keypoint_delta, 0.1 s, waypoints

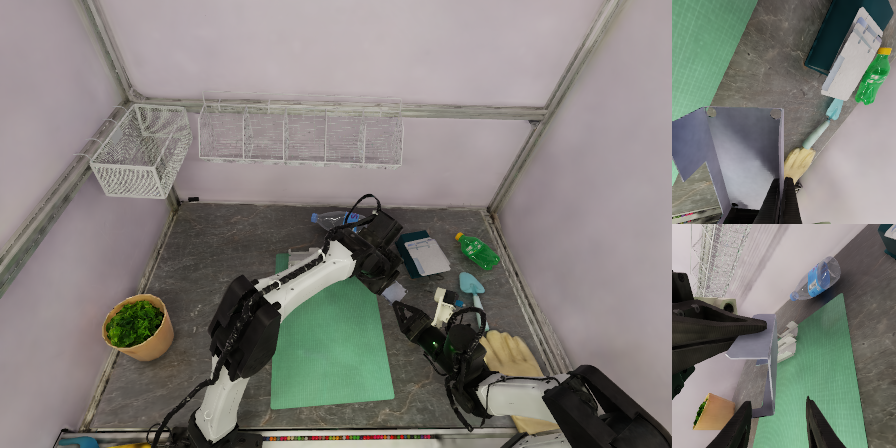R 200 740 388, -54 17 82, 54 82 19, 40. L 180 706 451, 53 82 23, 61 -55 56, 1. Camera 881, 4 75 66, 100 -6 0

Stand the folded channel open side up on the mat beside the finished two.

R528493475480465493522531509 L498503499493507492498502497
